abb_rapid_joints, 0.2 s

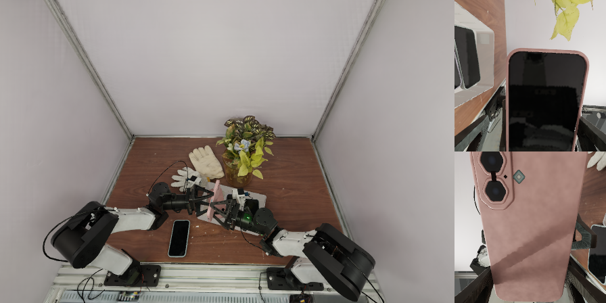R joints 44 77 12 68 -28 93, 188 -7 197, 30 95 3, 0 4 -100, 74. L joints -31 89 25 61 56 -91, 229 10 188, 6 -100 -3, 4 -3 100, 94. Camera -111 -77 880, 65 3 -76, 2 -100 -2
T_ROB_R: MoveAbsJ [44.0,77.0,11.6,68.0,-27.8,92.5], vmax, fine, tool0;
T_ROB_R: g_MoveTo 74.4;
T_ROB_L: MoveAbsJ [-30.7,88.6,25.4,60.8,56.5,-90.5], vmax, fine, tool0;
T_ROB_L: g_MoveTo 93.8;

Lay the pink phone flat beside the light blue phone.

T_ROB_R: MoveAbsJ [43.9,77.4,11.7,68.2,-28.2,92.3], vmax, fine, tool0;
T_ROB_R: g_MoveTo 33.2;
T_ROB_L: MoveAbsJ [-31.0,88.5,27.0,61.2,57.1,-90.7], vmax, fine, tool0;
T_ROB_L: g_MoveTo 94.4;
